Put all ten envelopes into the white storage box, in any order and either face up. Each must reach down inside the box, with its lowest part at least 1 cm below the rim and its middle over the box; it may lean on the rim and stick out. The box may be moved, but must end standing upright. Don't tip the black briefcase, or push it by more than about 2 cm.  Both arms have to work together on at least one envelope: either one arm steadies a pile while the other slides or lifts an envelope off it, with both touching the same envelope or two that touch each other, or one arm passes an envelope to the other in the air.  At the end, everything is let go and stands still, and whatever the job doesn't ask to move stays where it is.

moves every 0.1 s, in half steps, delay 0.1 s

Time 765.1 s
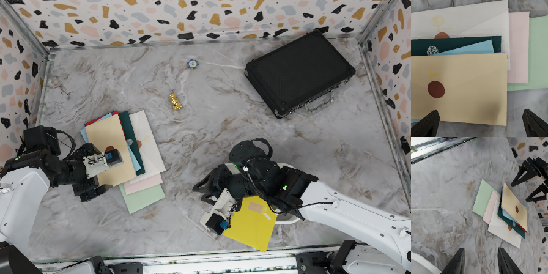C568 R492677286420560495446431548034 L429692305536590525534512407086

R372520585502492525500
R376526584498492521500
R376536584498492520500
R374546586495492518500
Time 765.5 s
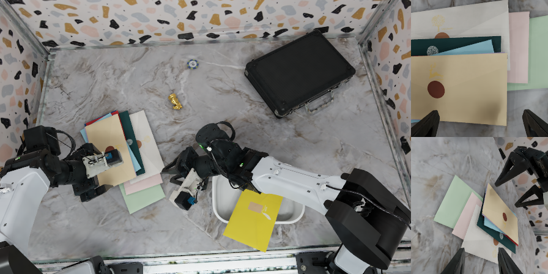C568 R468685301414551491451425545034 L429692305536590525534512407086

R388556578495492516500
R404564567494492514500
R446542540492494509500
R477520520494496506500
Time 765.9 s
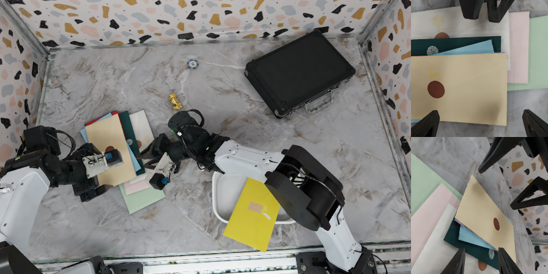C568 R451695312411544487455422543034 L429692305536590525534512407086

R498502507494498502500
R500496506
R501498508
R501500508
